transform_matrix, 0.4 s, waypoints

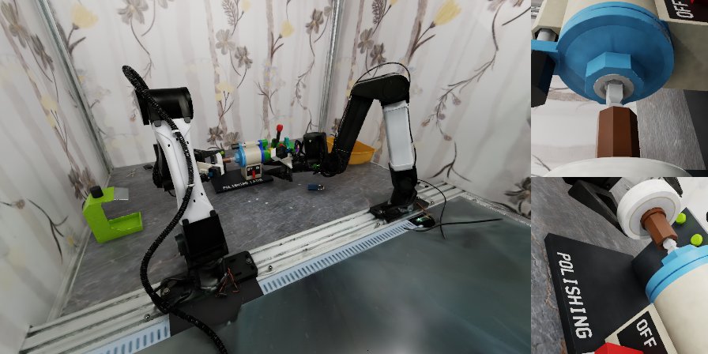R 299 29 87, 55 81 -20, 72 -34 61, 33. L 403 190 100, 39 -92 -9, -13 4 -99, 63. Camera -328 326 430, 80 -37 -48, -42 -91 0
right matrix: -0.426 0.716 0.553 0.299 0.480 -0.339 0.809 0.029 0.767 0.610 -0.200 0.087; gripper: 0.033
left matrix: -0.910 -0.135 0.392 0.403 -0.400 0.037 -0.916 0.190 0.109 -0.990 -0.087 0.100; gripper: 0.063

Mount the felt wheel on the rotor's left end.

right matrix: -0.429 0.714 0.554 0.300 0.482 -0.337 0.809 0.030 0.764 0.614 -0.200 0.087; gripper: 0.034
left matrix: -0.909 -0.137 0.394 0.402 -0.401 0.032 -0.915 0.179 0.112 -0.990 -0.084 0.100; gripper: 0.023
